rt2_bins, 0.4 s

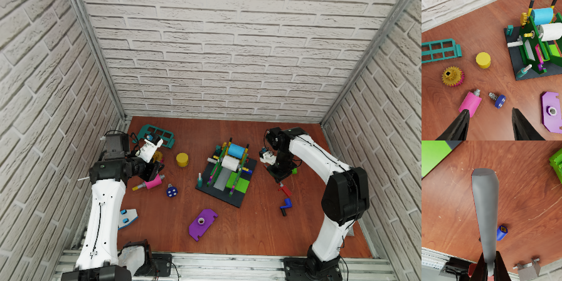R 304 -208 121, -14 -10 -98, 57 -82 0, 10. L 286 274 249, 58 -37 -73, -53 -85 0, 49. Camera -111 93 905, 61 -2 -79, 2 -100 4

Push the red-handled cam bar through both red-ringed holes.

0 150 112 104 125 135 177 255 128 128 128 128 128 128 119
